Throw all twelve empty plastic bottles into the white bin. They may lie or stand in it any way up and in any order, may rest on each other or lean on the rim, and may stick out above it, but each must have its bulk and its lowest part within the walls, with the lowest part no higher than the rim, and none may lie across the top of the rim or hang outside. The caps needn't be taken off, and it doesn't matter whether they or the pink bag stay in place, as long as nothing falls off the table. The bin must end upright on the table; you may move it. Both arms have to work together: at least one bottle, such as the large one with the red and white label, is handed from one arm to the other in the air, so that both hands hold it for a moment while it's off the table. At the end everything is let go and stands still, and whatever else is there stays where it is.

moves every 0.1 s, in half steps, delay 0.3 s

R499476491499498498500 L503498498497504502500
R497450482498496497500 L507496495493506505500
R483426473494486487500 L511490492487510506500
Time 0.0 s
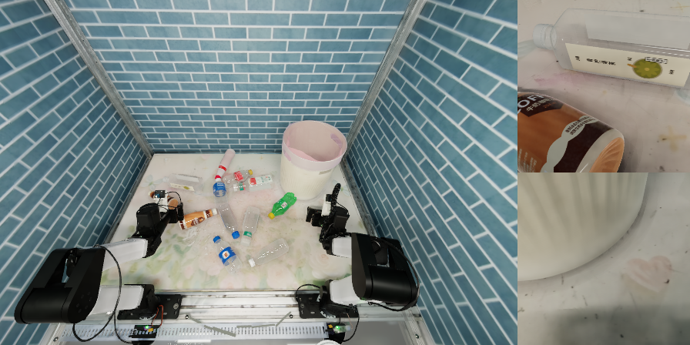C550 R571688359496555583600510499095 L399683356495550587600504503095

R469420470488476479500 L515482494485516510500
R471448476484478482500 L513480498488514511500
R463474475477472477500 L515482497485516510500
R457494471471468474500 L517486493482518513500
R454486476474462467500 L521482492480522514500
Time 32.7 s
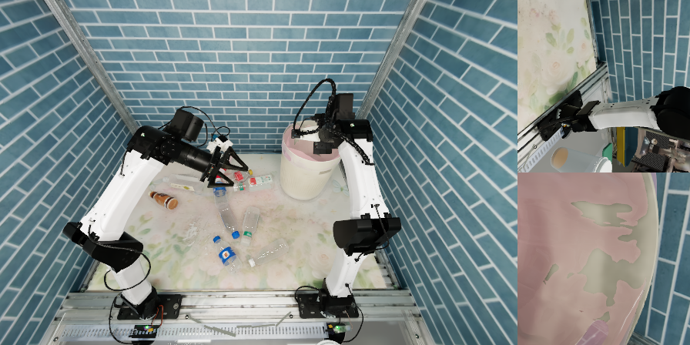C550 R552616393502570572495428570094 L486613336589545488544411490094

R478458437499496498500 L477542551515492514500
R472442416500494497500 L472556567517490517500
R462430402500492497500 L470568575517488520500
R470444423502494499500 L480562561512492516500
R470470423496494498500 L480568566510492517500
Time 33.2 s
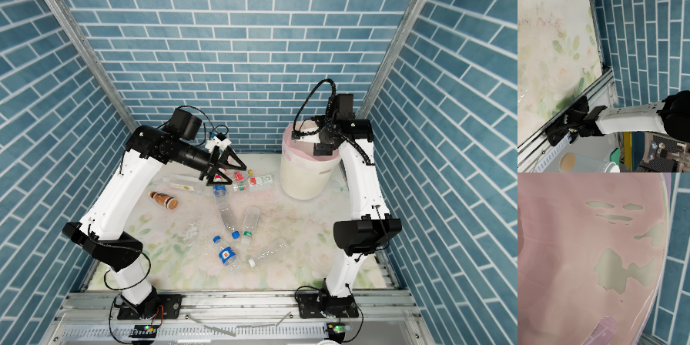C550 R552615388502572569495431572094 L483614340588548493546413485094

R470496420488494496500 L479570571513492518500
R461508407482492496500 L475578582514490520500
R469504429487492495500 L482568567509492516500
R472518429484492494500 L482568567510494517500
R472534429481492494500 L478570569513494518500
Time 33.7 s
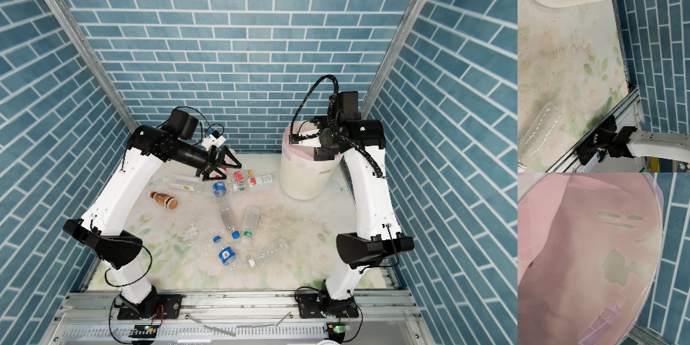C550 R545608373500574568490433573094 L478621349583555502554419480094

R462548419475490493500 L472576579514492520500
R469528436482492496500 L478568565509492516500
R473528441484492494500 L477568568509492516500
R473540441481492494500 L477570571512492516500
R465556429477488492500 L472578579514492520500
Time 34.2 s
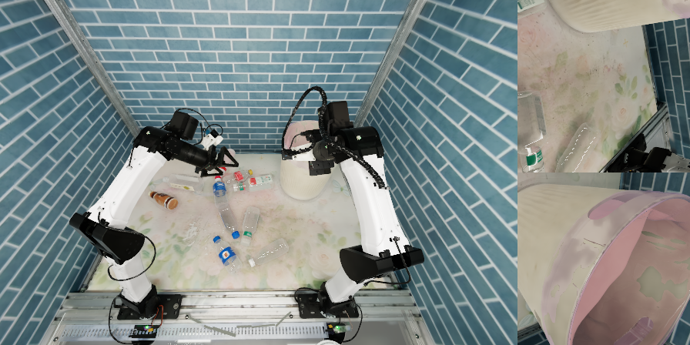C550 R539615360498582558484443580094 L473628358578561510561425476094

R473540445484492494500 L476570566509492516500
R475538447485492496500 L476570566510492517500
R473542448484492494500 L474570570510492517500
R464556439478488493500 L470576578514492520500
R474540453485490496500 L475570565509492516500
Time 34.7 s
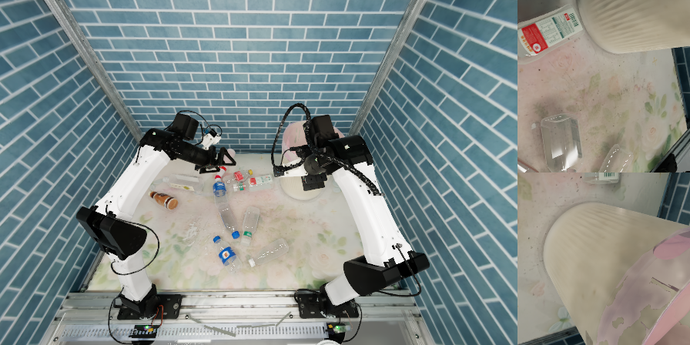C550 R534623352499588548478453585094 L469634366574565516567431473094

R475542451485492496500 L473572566510492517500
R475546447485492496500 L473570569510492517500
R464556439481488494500 L467576578514492520500
R474540457486490498500 L472570564509492516500
R475540459486492498500 L470570565509492516500
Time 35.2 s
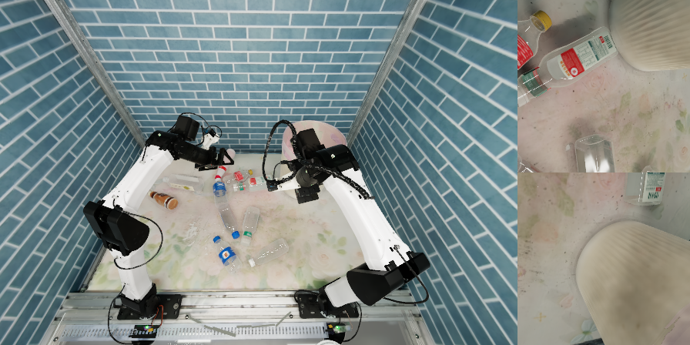C550 R529635342499593536471465589094 L464641376567570525574440469094

R472544454486492498500 L470570568512492516500
R463556441482488496500 L466578576514492520500
R473538455486490498500 L471570562509492516500
R476538456487492499500 L471572562509492516500
R472542451487492499500 L469572566510492517500
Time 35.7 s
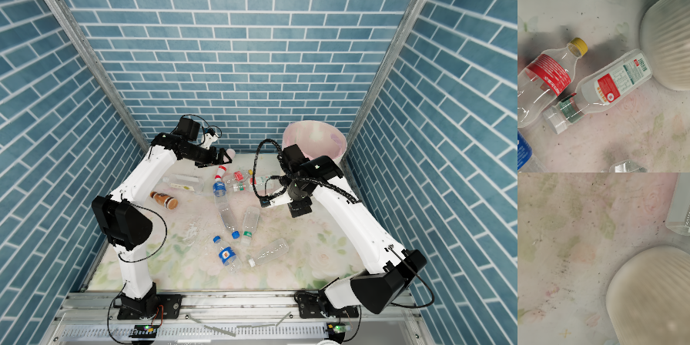C550 R523646333502597525465478591094 L460648386561572532579448467094

R464558435482488498500 L465578574514490520500
R471540449484490499500 L468572562509490516500
R472538451484492502500 L468570562510490517500
R469542446484492502500 L466570566512490516500
R466558431477488499500 L462576574514490520500
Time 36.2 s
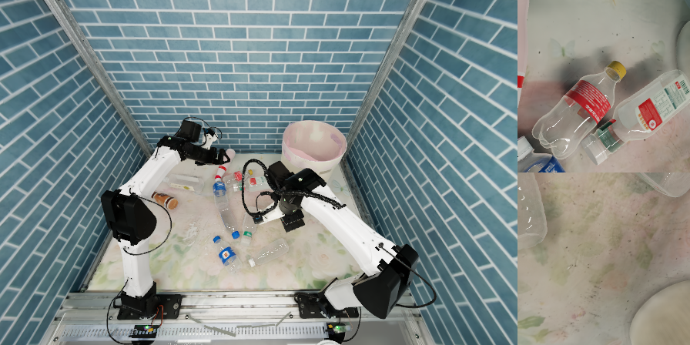C550 R519656324505599515459488590094 L455655396554575539584457466094

R473542441483490500500 L467570560510490515500
R476534449484494502500 L467564558510492515500
R478532452484494502500 L471556552509492513500
R478534449483494500500 L473556551509492513500
R481530452484494499500 L473556549508492511500
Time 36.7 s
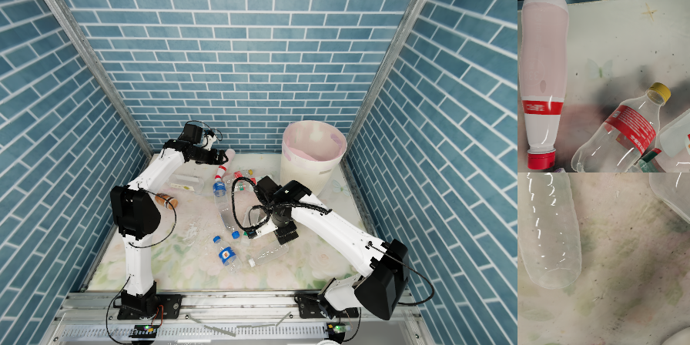C550 R514664317505600508455495589094 L451662404547575546588466467094

R485526459484494499500 L475548545508492511500
R488524462486494498500 L477540541507492510500
R490522465486496498500 L479538537506494508500
R490522465486496498500 L480536534506494508500
R493520466486496498500 L482534533507494507500
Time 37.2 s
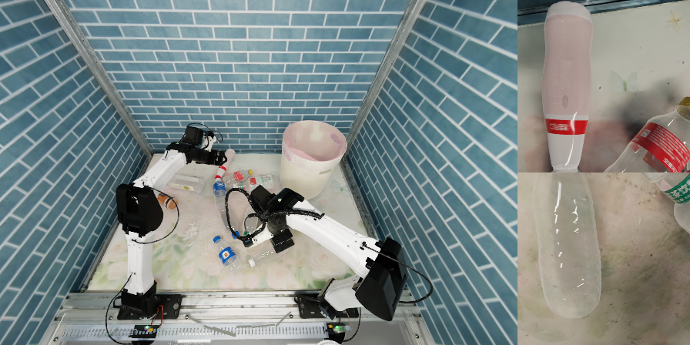C550 R512669311505600504453499588094 L448666409543575550590471467094

R493520466486494498500 L482532533507492507500
R493518466486494498500 L482534530505494507500
R495516469489494498500 L483538524502494506500
R499512474489496498500 L483540522501494504500
R499510478490496497500 L485534520501494504500
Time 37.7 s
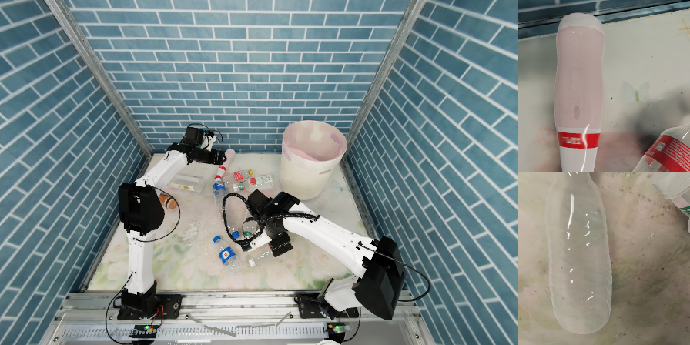C550 R510671308505600501453501588094 L447667412540574553591475466094

R499506478490496497500 L487530519501494504500
R499506478490496497500 L487532516500494503500
R499506478490496497500 L487532516
R502504482490496497500 L489528513
R504504485493498497500 L491518509
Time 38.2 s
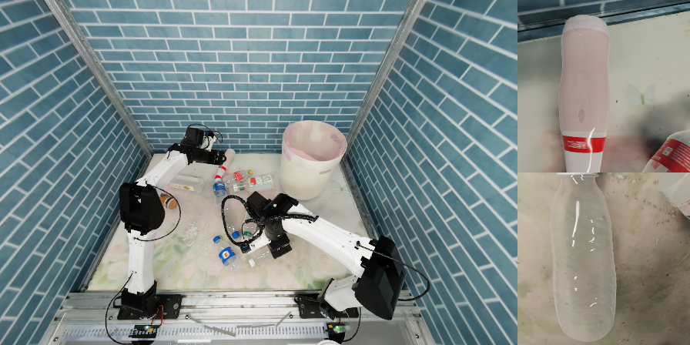C550 R510672307505600500452502588094 L446668413539575554591476467094

R505502489 L496506505
R505500494
R505500497
hold
hold
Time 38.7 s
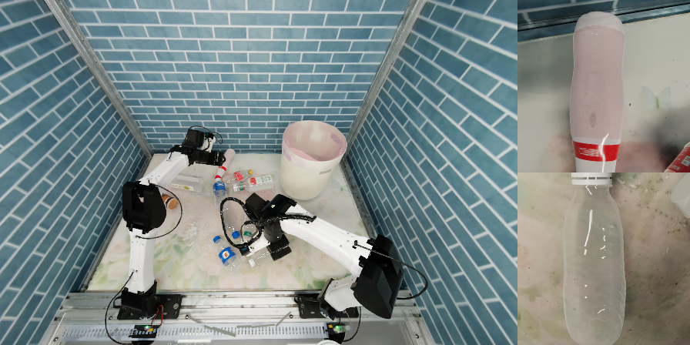C550 R509673305506600497451506587094 L444672415537575555592478469094

hold
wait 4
R496518498501500502491 L504518509500502500490
R493538493500502500491 L507538520500502500490
R488562494501502502495 L512560533500504500494
R480572500503504505500 L515570541
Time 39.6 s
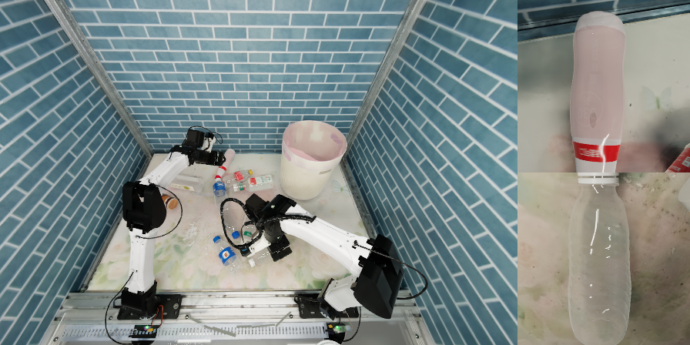C550 R510674304507600496451507587091 L445672415537575555592477469091

R476572505505504507500 L516560540
R474566509506504508500 L518546536504504499500
R474556511506504508500 L519528530507504500500
R476548512506502508500 L520518528509504499500
R479540512505502507500 L516514523507504500500
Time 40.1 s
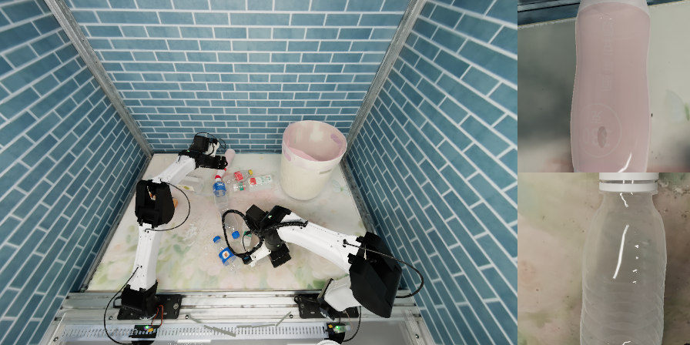C550 R511686301510599494452510587086 L446687421536577552592477470085

R481534511505502507500 L514512520504504499500
R483528510503502505500 L514508517
R485524506 L514508510
R486522505 L513510505
R488522504 L515512504
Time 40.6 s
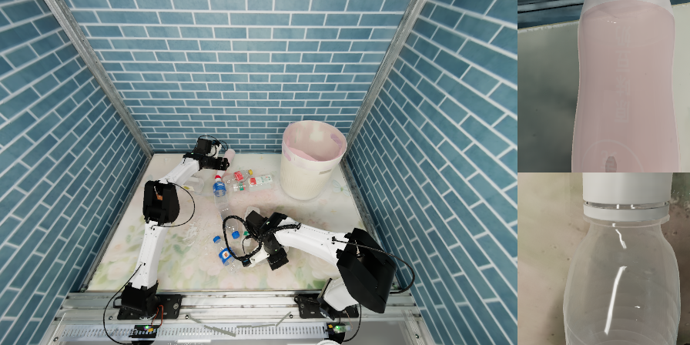C550 R510694302508600495452508587086 L447693426537576554592477469085

R491524504 L516514506
R491520504 L514510502
R491514504 L513506498
R489508505 L513500498
R491506504 L513496498
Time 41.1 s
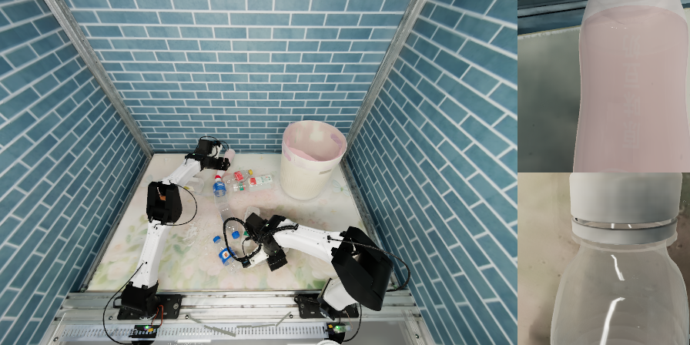C550 R510697302507600495452507587086 L447696428537576554592477469085

R492506503 L513496498
R492504503 L514498495
R494502502 L512500496
R496500501 L508500497
hold
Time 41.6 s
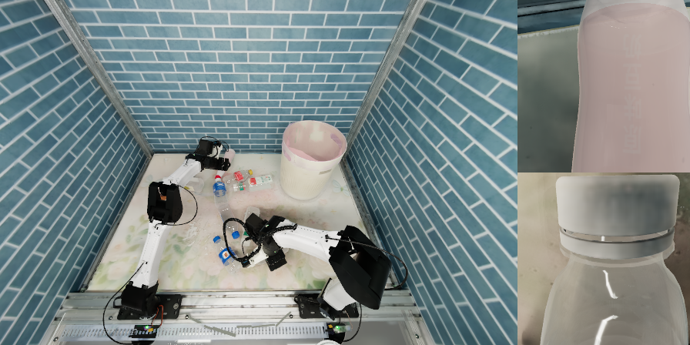C550 R509698302507600496452507588086 L448696428537575554592477469085

hold
hold
L498502497
hold
R498498501500500500460 L499502498500500500460
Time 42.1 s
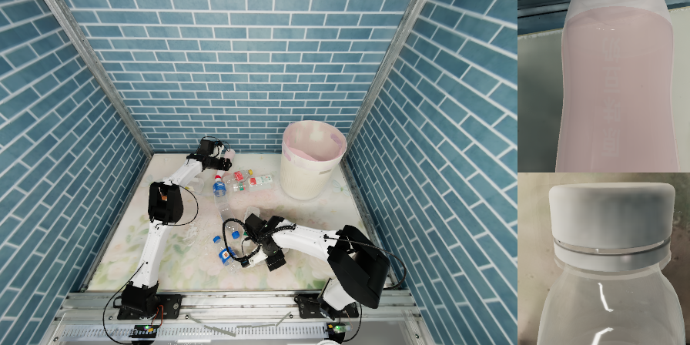C550 R509699302506600496453507588086 L449696428537575554592477468085

R498498501500500500460 L499502498500500500460
R498498501500500500460 L499502498500500500460
R498498501500500500478 L499502498500500500479
R498498501501500502482 L499502498500500500482
R498498501500500500482 L499502498500500500482
R498498501500500500482 L500502497500500500482
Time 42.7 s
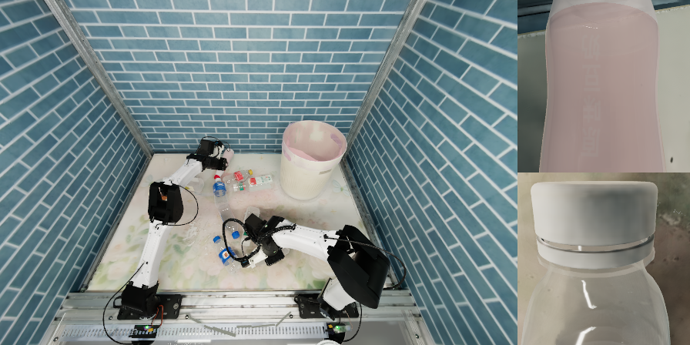C550 R509699302506600496453507588046 L449696428538575554592478467045

L499502496
L498502494
L497502495
L498502494
L498502494
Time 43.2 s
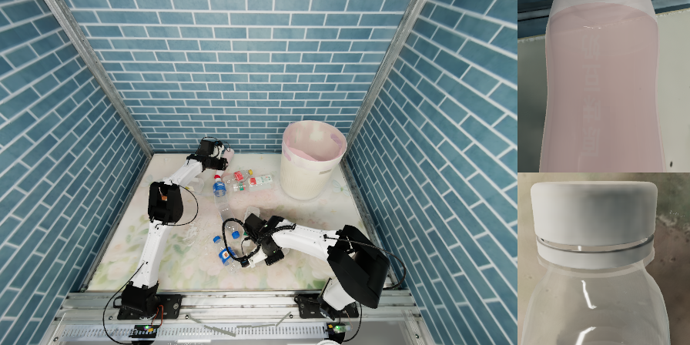C550 R508699303506600496453506588046 L450696428538574555592478467045

L498502494
L497502495
L497502495
L498502494
L498502494
L499502496
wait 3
R499476506503500500490 L496480498
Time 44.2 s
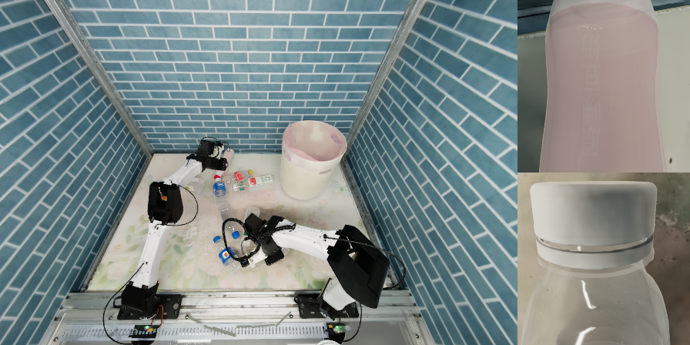C550 R508699302506600496453507588046 L450696428538575554592477467045

R497452510 L496460498
R500412524508502504490 L494422492500502497490
R508384536513506505490 L497384492504506495490
R526370547518508504490 L510354486507512483490
R534410534513508501490 L513358498516510481490
R547416538515508497490 L524350488517512473490
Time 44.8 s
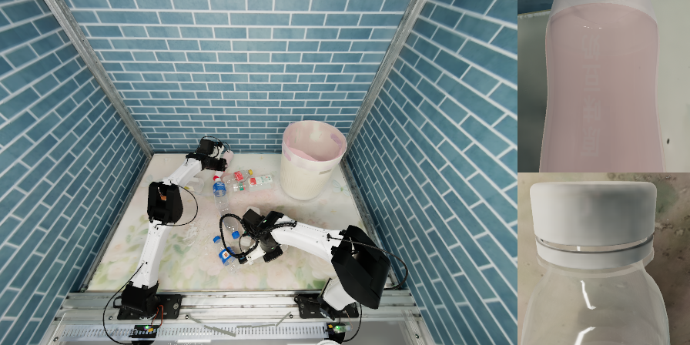C550 R506691305505600497453505588046 L449696424537579549592477468045

R555414542517508496490 L539354475513512466490
R557390563527510500490 L551360458507514461490
R561376572534512503490 L556362448503510459490
R566378568534512500490 L559362438500508458490
R570384568533512498490 L560362435500506458490
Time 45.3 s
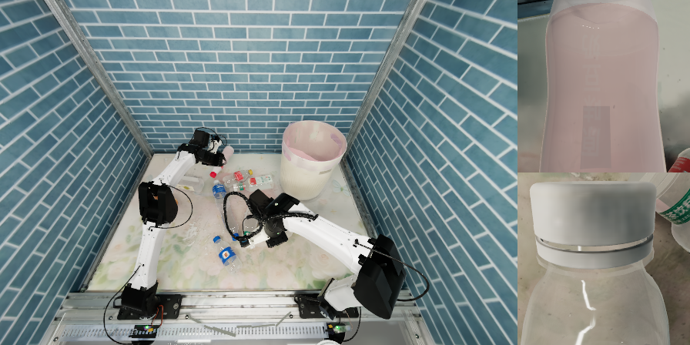C550 R509672314500600505459495591046 L451679417546577543588467464045

R572386567533514498490 L565364432500506458490
R575386567535514497490 L565368429499506457490
R574384565537512496490 L561372427497506458490
R565394560534510496490 L555382436499504461490
R558410554528508495490 L549392445500504466490
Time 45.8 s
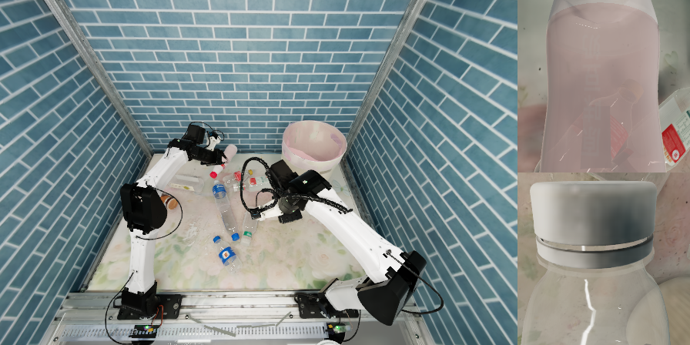C550 R518649329497597525470476592045 L459664402561571534579448467045

R552424552524508493490 L546400450501504467490
R538454539516506491490 L536418472506502474490
R537454542517506493490 L534422468503502473490
R539448548518506494490 L536418464505502472490
R546432561525510497490 L539410455504504470490
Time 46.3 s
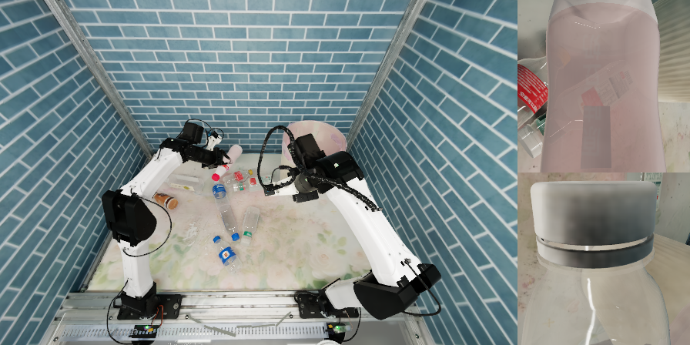C550 R527629340497591542477459588045 L466652387572564527569434472045

R544430569528508497490 L544398451507504468490
R543436570527508496490 L544392451507506465490
R542438576525508497490 L544396451507504465490
R540448584526506499490 L542398453504506465490
R541454589524506500490 L544402451504506465490
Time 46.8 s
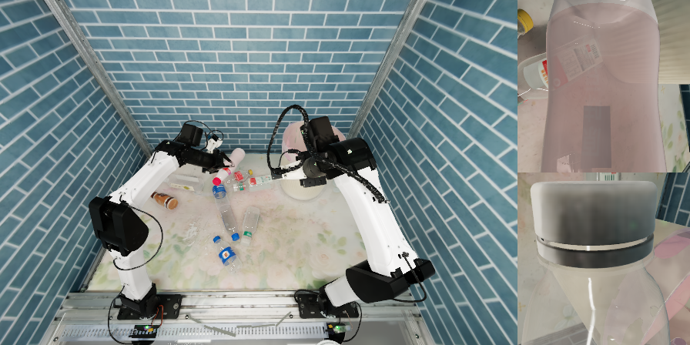C550 R533619349499586551481450584045 L471646376577559522563426478045

R538458591526506501490 L544400451506506464490
R532462600530504504490 L543402450506506464490
R531468603530502504490 L544398451506508464490
R534470606531502505490 L544396451507508461490
R534472610532502507490 L544398451507508461490
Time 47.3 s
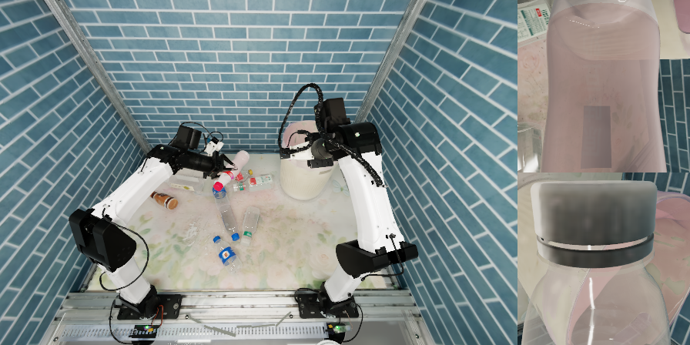C550 R541611366502580560486440579045 L477637362585550516552416485045

R536478609532502507490 L543400447507510461490
R537480607532502507490 L543396450507510461490
R526476582528500505490 L534406468510508466490
R526476575528500505490 L532410472511508467490
R525476566528500505490 L530416476512508469490
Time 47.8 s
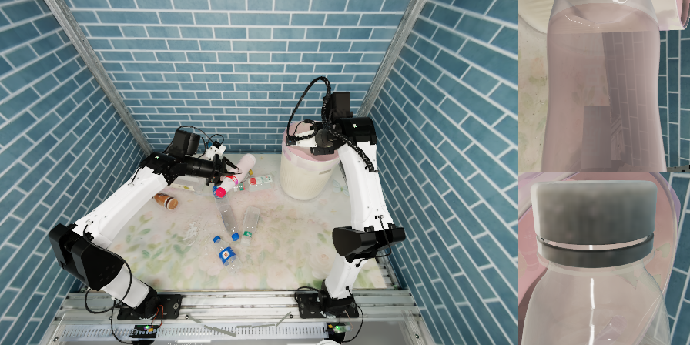C550 R547613383501575567490434574045 L484629350592538510539409491045

R529476565528500505490 L529420472511510470490
R530488562522502504490 L526418474514510471490
R525494556518502502490 L522420479516510474490
R520498549517502500490 L520424483517508476490
R520496542517502500490 L518428484517508476490
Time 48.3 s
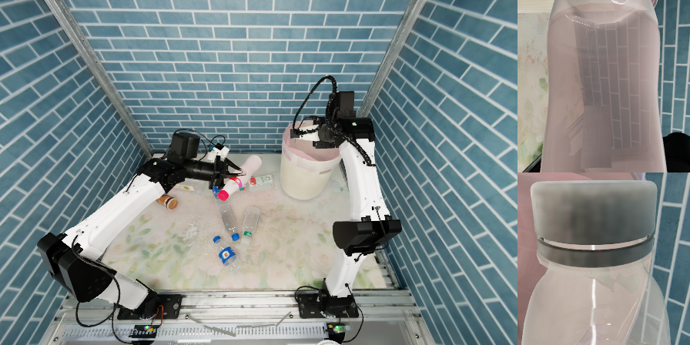C550 R551613392498569573493427568045 L488624344595530506530405494045

R521494539514502500490 L517432486518508477490
R524488537517502500490 L515432487518508477490
R524486537517502500490 L515430487518508477490
R524484537517502500490 L514432485517508478490
R519488530514502500490 L512436489518506480490
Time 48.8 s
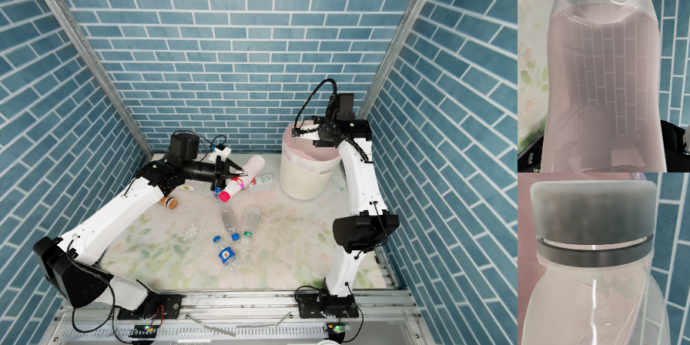C550 R552616396497568574494426568045 L490621341596526505526404495045

R517490527512502499490 L509438491519506482490
R516488523510502497490 L508442494520506483490
R515488521510502497490 L508444497520506483490
R517484520513502498490 L508444497520504483490
R516480518513502498490 L508444497520504483490
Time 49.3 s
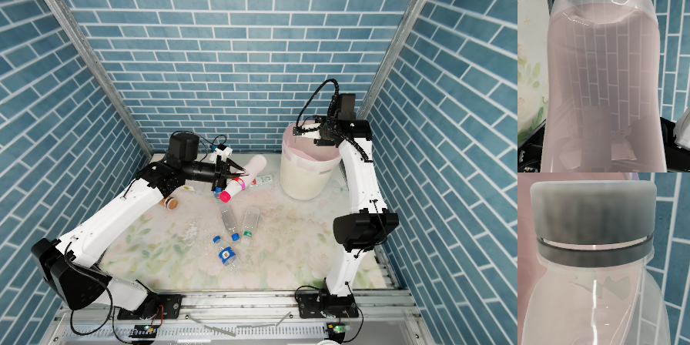C550 R553616399496566575495425566045 L491619340597524503524403496045

R513480515513502498490 L508448497518504484490
R509486509509500499490 L506458498518504487490
R503492505 L504470502513502491490
R503492500 L503482505509500496490
R500494497 L502488503506500498490
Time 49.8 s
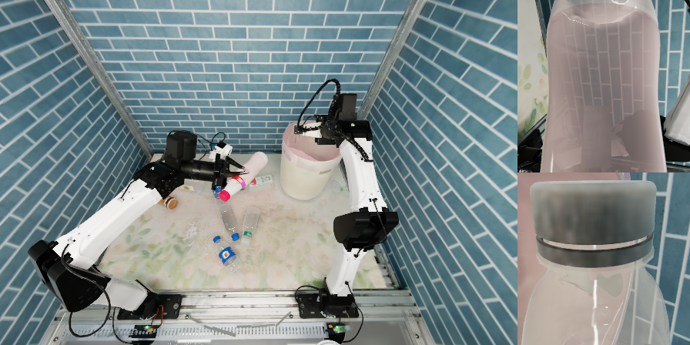C550 R555615401497563577495423563045 L492615339598519503520402492045

R499496496 L501494504
R499498496 L500494503
R499494496 L500496503
R499494496
R499494496
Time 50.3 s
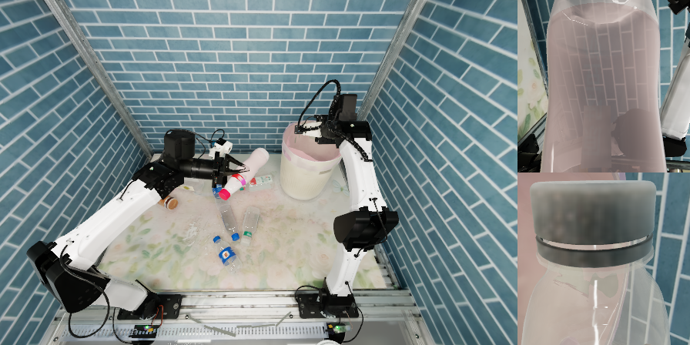C550 R555615402497562578495422562045 L493613339599516503516402488045

R499494496 L500504503
R501494494 L500504503
R499494496 L500506503
R499496496 L500506503
L501508502
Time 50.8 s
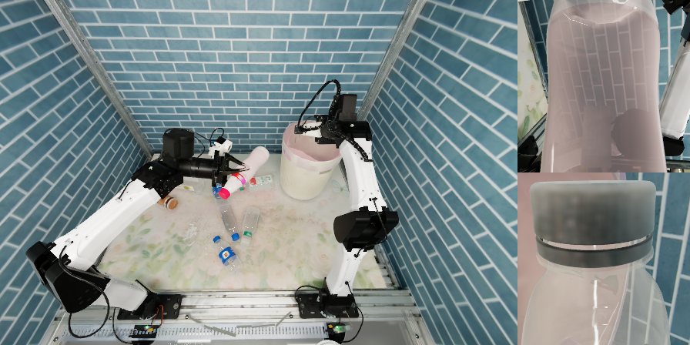C550 R555615402497562578495422562045 L493612339599516503516402487045

L501508502
L501506502
L500506503
L500506503
L501506502
L501504502
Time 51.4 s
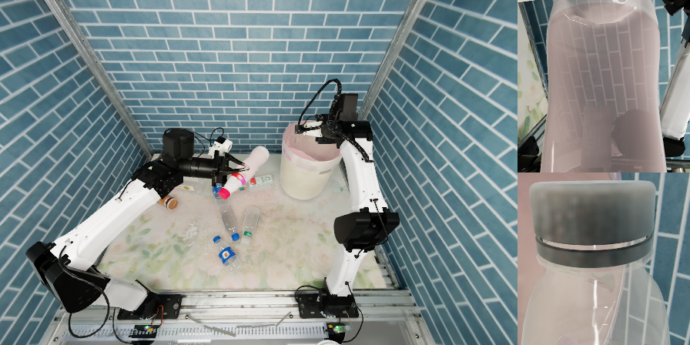C550 R555614401497562579495421561045 L493612339599516503516402486045

L501504502
R500502500500500500540 L500504503
R500502500500500500540 L500504503
R500502500500500500539
R501500502500502500512
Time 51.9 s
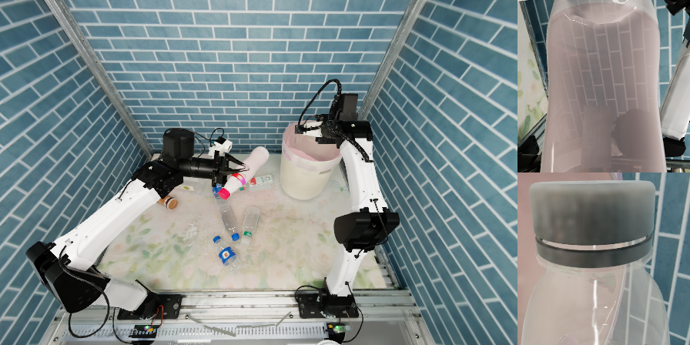C550 R555614401497562579495421562055 L493612339599516503516402487045

R501498502500500500506
hold
hold
hold
R484488492505494504500
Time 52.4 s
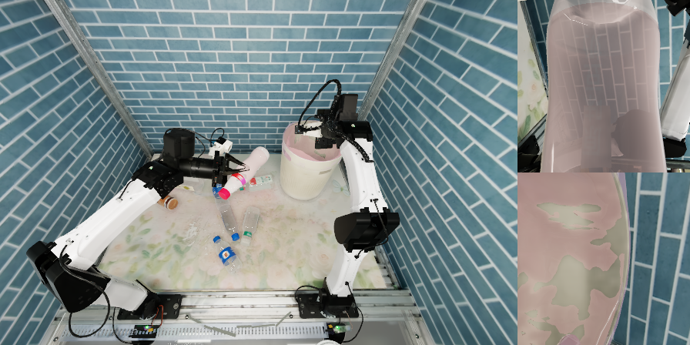C550 R555614401497562578495422562094 L493612339599516503517402487045

R470478482510488507500
R450464464517480510500
R436450455522474514500
R434448463525472514500
R424452463528468515500
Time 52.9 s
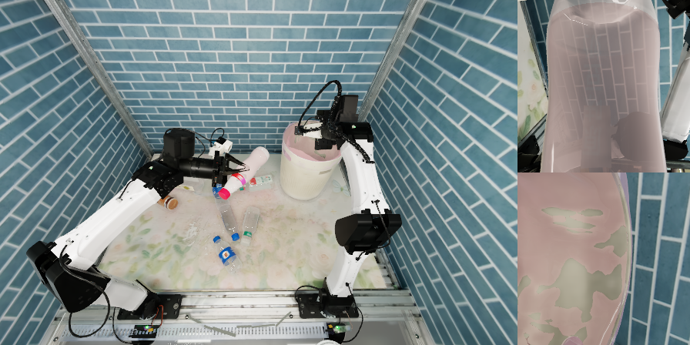C550 R554614399494562578494421562094 L493612339599516503517402487045

R421464461526466516500
R426472462522468514500
R424466456526468513500
R424466451526468513500
R427474449525468511500
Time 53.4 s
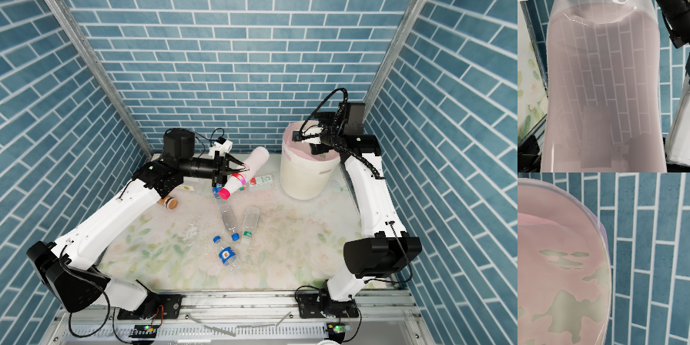C550 R544607388477551583492414551094 L493612339599516503517402487045

R427474446525468511500
R428480443525466511500
R432486445523468511500
R429488442524466510500
R430492439525466511500
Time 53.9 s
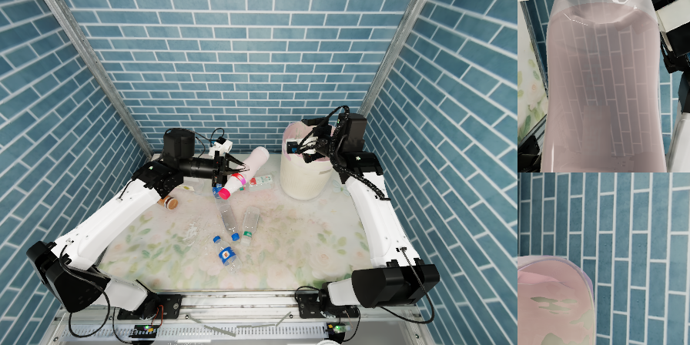C550 R532603376459538583490408538094 L493612340599516503517402487045

R430496439524468510500
R430498439524466510500
R430498439524466510500
R433504440523468508500
R425508446523470508500
